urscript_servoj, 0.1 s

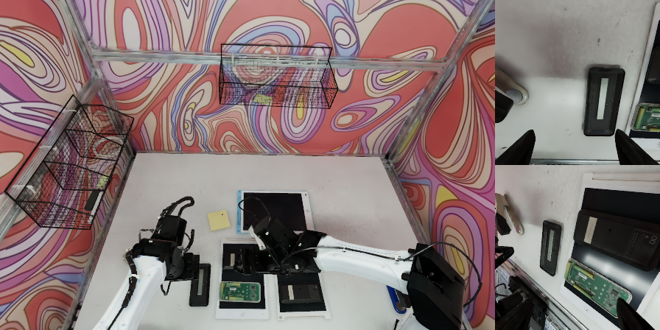R joints 56 101 68 -24 -15 51, 215 79 105, 9 58 -81, 18 -81 -56, 80. L joints -9 66 44 -57 0 -11, 207 275 95, 19 -3 -98, 5 -100 4, 75. Camera -87 114 894, 66 -4 -75, -3 -100 3
servoj([0.9779, 1.7695, 1.1918, -0.4201, -0.2611, 0.8826]) # right
rq_move(30) # right
servoj([-0.1515, 1.1486, 0.7696, -0.9879, -0.0079, -0.1889]) # left
rq_move(45) # left

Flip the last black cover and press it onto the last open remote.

servoj([0.7609, 1.5147, 0.8422, 0.1327, -0.6623, 0.4959]) # right
rq_move(29) # right
servoj([-0.3796, 1.1560, 0.6486, -0.8731, -0.0071, -0.3890]) # left
rq_move(44) # left
